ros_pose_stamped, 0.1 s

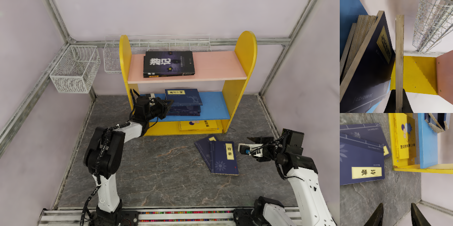R 264 -289 180, 70 33 -63, 68 -7 73, 39. L 490 55 210, 64 -76 -12, 8 -9 99, 5. Camera -134 71 872, 64 -1 -77, -2 -100 0
right_pose: {position: {x: 0.2635, y: -0.2895, z: 0.1796}, orientation: {x: 0.610, y: 0.664, z: 0.401, w: 0.162}}
right_gripper: {position: 0.0389}
left_pose: {position: {x: 0.4902, y: 0.0552, z: 0.2099}, orientation: {x: 0.702, y: 0.261, z: 0.227, w: 0.622}}
left_gripper: {position: 0.0052}

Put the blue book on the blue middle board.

right_pose: {position: {x: 0.2637, y: -0.2894, z: 0.1798}, orientation: {x: 0.610, y: 0.664, z: 0.401, w: 0.162}}
right_gripper: {position: 0.0387}
left_pose: {position: {x: 0.4899, y: 0.0551, z: 0.2050}, orientation: {x: 0.705, y: 0.263, z: 0.225, w: 0.619}}
left_gripper: {position: 0.0000}
